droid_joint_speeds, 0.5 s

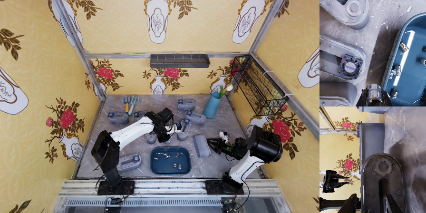R joints -32 105 27 -13 -82 -4, 255 -270 55, 53 84 -14, -3 -14 -99, 38. L joints -46 99 81 -58 10 28, 241 19 136, 5 -29 -95, -96 -26 3, 18. Camera -135 48 886, 64 1 -76, 0 -100 -1

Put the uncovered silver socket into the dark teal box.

[0.00, 0.00, 0.00, 0.00, 0.00, 0.00, 0.56, -0.32, -0.22, -0.95, 0.70, 0.28, 0.53, 1.00]
